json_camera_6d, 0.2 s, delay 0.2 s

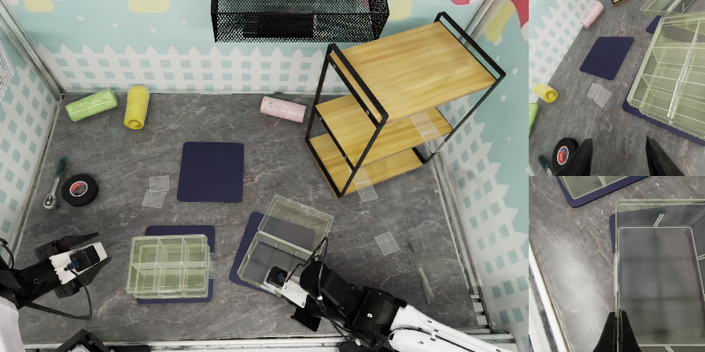R 50 267 774, -58 17 80, 41 -79 46, 2. L -332 146 696, 51 -29 81, 42 91 6, 50. Camera 863, 4 -47 -88
{"right": {"position": [0.050, 0.267, 0.774], "rotation": [-0.709, -0.592, -0.383, 0.407, -0.787, 0.464], "gripper": 0.002}, "left": {"position": [-0.332, 0.146, 0.696], "rotation": [0.751, -0.310, -0.584, 0.418, 0.907, 0.056], "gripper": 0.050}}

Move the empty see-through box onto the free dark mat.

{"right": {"position": [0.041, 0.260, 0.784], "rotation": [-0.665, -0.605, -0.439, 0.432, -0.790, 0.435], "gripper": 0.000}, "left": {"position": [-0.332, 0.146, 0.696], "rotation": [0.751, -0.309, -0.583, 0.417, 0.907, 0.057], "gripper": 0.050}}
